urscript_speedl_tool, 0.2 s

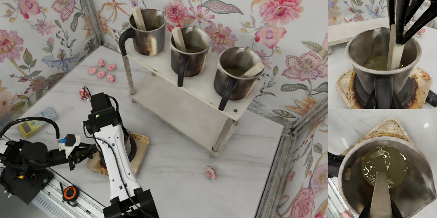R -184 705 319, -16 97 19, 81 2 58, 23. L -269 753 310, 89 29 36, 37 0 -93, 18. Camera 880, 0 84 55, 100 0 0

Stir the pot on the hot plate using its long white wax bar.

speedl(in_tool([0.086, -0.048, 0.028, 0.17, -0.01, -0.62]), a=5) # right
rq_move(255) # right
speedl(in_tool([0.000, 0.000, 0.000, 0.00, 0.00, 0.00]), a=5) # left
rq_move(255) # left
